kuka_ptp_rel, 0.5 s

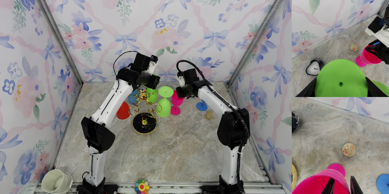R joints 17 121 108 -41 -1 -2, 524 -142 153, 54 18 -82, 32 -95 0, 27. L joints -28 120 134 -56 2 4, 487 39 307, 63 -38 -68, -54 -84 -2, 74. Camera -110 62 902, 62 1 -78, 1 -100 -1

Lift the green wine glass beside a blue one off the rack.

R: PTP_REL {A1 -0.10, A2 -3.63, A3 1.75, A4 -3.92, A5 -0.07, A6 0.05}
R: GRIP(59.8)
L: PTP_REL {A1 -0.95, A2 -4.86, A3 -7.98, A4 4.50, A5 -1.85, A6 0.60}
L: GRIP(63.9)
